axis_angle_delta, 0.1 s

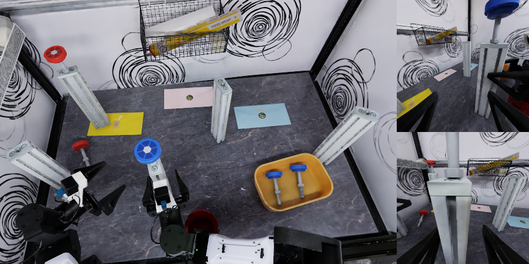R 239 107 231, 97 25 3, 25 -97 1, 69. L 241 244 238, 69 -72 2, -72 -69 -3, 89. Camera 15 4 865, 50 1 -87, -1 -100 -1

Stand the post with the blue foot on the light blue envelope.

right position: 0.3 1.0 0.4; rotation: 0.18 0.16 0.97 2.0; gripper: 6.9
left position: 0.0 0.0 0.0; rotation: 0.44 -0.90 0.01 0.2; gripper: 9.0
